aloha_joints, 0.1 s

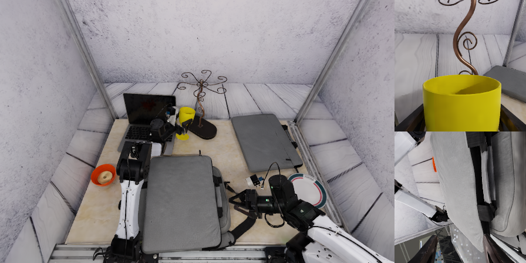R joints 32 45 22 -15 -41 66, 151 -84 154, 18 87 -45, -11 -44 -89, 53. L joints -8 138 87 56 35 -6, 606 125 163, 73 -68 6, -69 -73 5, 78. Camera -128 63 876, 66 0 -75, 0 -100 1
[-0.138, 2.411, 1.511, 0.980, 0.617, -0.107, 0.87, 0.552, 0.777, 0.392, -0.259, -0.710, 1.144, 0.58]

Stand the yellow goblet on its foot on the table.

[-0.107, 2.595, 1.739, 1.149, 0.864, -0.276, 0.86, 0.552, 0.777, 0.392, -0.259, -0.710, 1.144, 0.58]
